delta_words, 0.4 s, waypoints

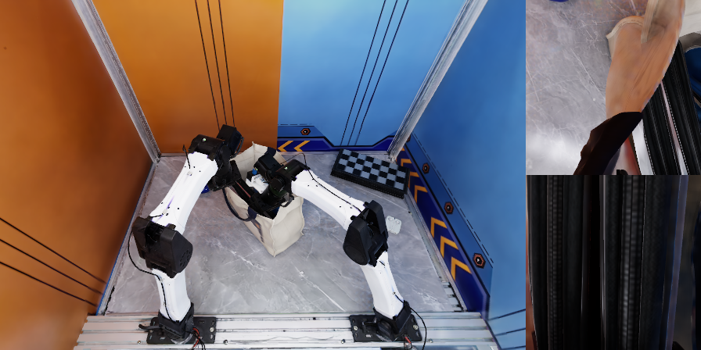R -20 736 474, -42 91 6, 74 30 61, 62. L -131 643 516, -5 95 32, 93 -8 37, 5. Camera 879, -1 76 65, 100 1 0

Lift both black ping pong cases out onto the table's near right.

R down 5 near 2 tipright 1 close 1 L right 0 close 5
